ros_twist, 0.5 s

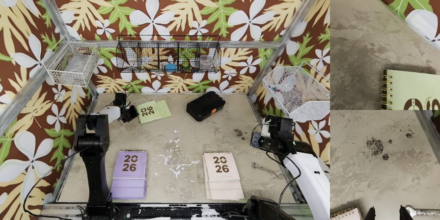R 276 -371 166, 53 -20 -82, -35 -94 0, 29. L 524 247 29, 48 -31 -82, 28 -83 48, 29. Camera -45 62 795, 63 0 -78, 0 -100 0

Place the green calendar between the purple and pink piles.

right_twist: {linear: {x: 0.000, y: 0.000, z: 0.000}, angular: {x: 0.00, y: 0.00, z: 0.00}}
right_gripper: {position: 0.029}
left_twist: {linear: {x: 0.002, y: -0.004, z: -0.041}, angular: {x: 0.00, y: 0.00, z: 0.00}}
left_gripper: {position: 0.030}
